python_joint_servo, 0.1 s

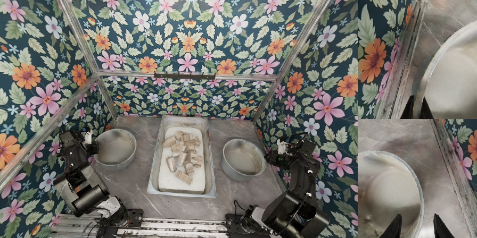R joints -39 71 58 -48 -21 -15, 269 -448 182, 56 -1 -83, -26 -95 -17, 39. L joints 46 84 59 -29 21 24, 307 526 156, 62 13 -77, 22 -98 1, 8. Camera -118 34 865, 69 2 -72, 4 -100 1
right.servo_j([-0.686, 1.231, 1.018, -0.837, -0.367, -0.263])
right.gripper.move(0.039)
left.servo_j([0.797, 1.460, 1.023, -0.502, 0.361, 0.416])
left.gripper.move(0.008)

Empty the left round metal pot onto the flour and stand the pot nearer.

right.gripper.move(0.040)
left.servo_j([0.785, 1.519, 1.037, -0.599, 0.406, 0.334])
left.gripper.move(0.000)
